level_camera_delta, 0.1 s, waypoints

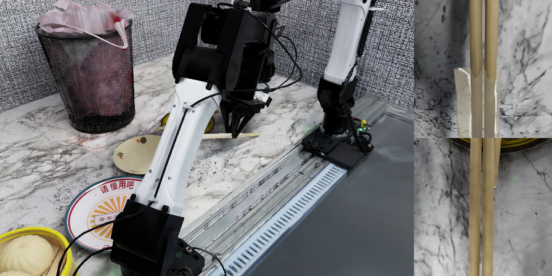R 95 431 898, -34 91 -25, -59 0 81, 9. L 60 452 686, -20 96 -21, 72 0 -70, 14. Camera 516, 0 57 82, 100 0 0

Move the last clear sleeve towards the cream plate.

R500500499500500500491 L514511527521502485494
